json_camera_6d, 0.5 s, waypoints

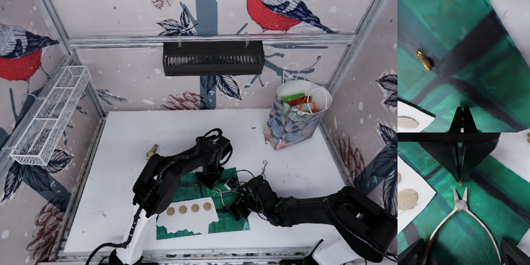R 134 264 906, -56 11 82, 61 -62 50, 92. L 53 218 942, 8 69 72, 59 -61 52, 4. Camera 886, -1 -64 -77
{"right": {"position": [0.134, 0.264, 0.906], "rotation": [-0.559, -0.781, -0.278, 0.612, -0.615, 0.497], "gripper": 0.092}, "left": {"position": [0.053, 0.218, 0.942], "rotation": [-0.800, -0.391, 0.455, 0.595, -0.613, 0.520], "gripper": 0.004}}

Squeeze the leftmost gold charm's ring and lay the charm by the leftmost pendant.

{"right": {"position": [0.133, 0.265, 0.906], "rotation": [-0.565, -0.778, -0.276, 0.602, -0.617, 0.507], "gripper": 0.093}, "left": {"position": [0.054, 0.222, 0.944], "rotation": [-0.801, -0.368, 0.472, 0.589, -0.619, 0.519], "gripper": 0.000}}
